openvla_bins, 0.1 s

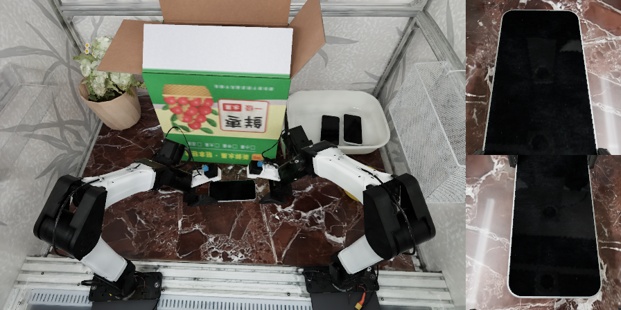R 88 100 857, -64 45 62, -3 -83 56, 90. L -60 112 879, 80 33 50, 2 82 -57, 71. Camera 878, -3 -56 -83

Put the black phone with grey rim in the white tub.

120 132 130 126 128 126 248 128 128 128 128 127 128 153
